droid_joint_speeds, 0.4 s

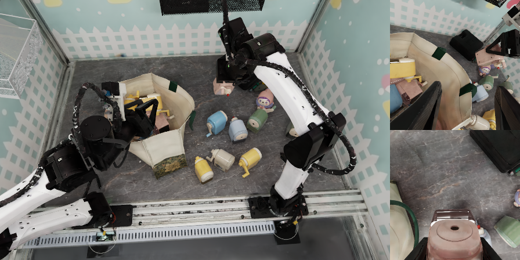R joints 26 100 112 -73 7 24, 373 -136 267, 47 11 -88, 4 -99 -11, 50. L joints -60 44 52 -17 -29 -31, 217 105 352, 87 -48 -15, -37 -81 46, 49. Camera -158 1 873, 49 -3 -87, -6 -100 0

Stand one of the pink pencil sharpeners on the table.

[-0.40, 0.53, 0.03, 0.12, -0.11, -0.45, 0.91, 2.49, 0.18, 0.64, -1.52, 2.14, 1.45, 0.00]
